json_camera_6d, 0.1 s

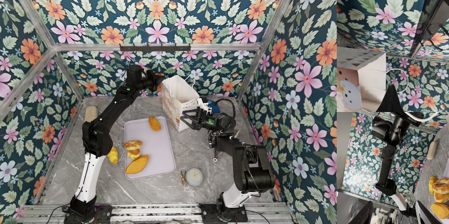R 72 18 757, -96 -27 4, -7 39 92, 61. L -30 -188 907, 77 -36 53, 14 -71 -69, 0. Camera 893, 0 -63 -77
{"right": {"position": [0.072, 0.018, 0.757], "rotation": [0.260, -0.882, 0.393, -0.069, 0.389, 0.919], "gripper": 0.061}, "left": {"position": [-0.030, -0.188, 0.907], "rotation": [-0.627, -0.601, 0.495, 0.142, -0.713, -0.686], "gripper": 0.000}}

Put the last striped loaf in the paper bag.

{"right": {"position": [0.072, 0.018, 0.757], "rotation": [0.261, -0.883, 0.391, -0.069, 0.387, 0.920], "gripper": 0.060}, "left": {"position": [-0.030, -0.188, 0.907], "rotation": [-0.627, -0.601, 0.495, 0.142, -0.713, -0.686], "gripper": 0.000}}
